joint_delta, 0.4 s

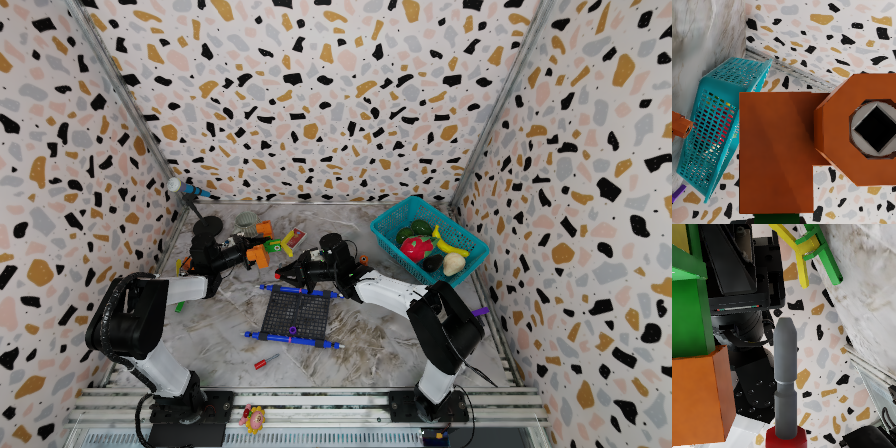R joints 40 100 60 17 -42 101, 287 88 200, 9 95 -28, -46 -21 -86, 14. L joints -3 100 42 46 50 -105, 414 151 176, 58 -81 -12, 40 15 91, 16. Camera -114 -55 889, 64 -1 -76, 0 -100 1

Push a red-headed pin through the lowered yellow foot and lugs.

R491504526542480498486 L493485481502496498484
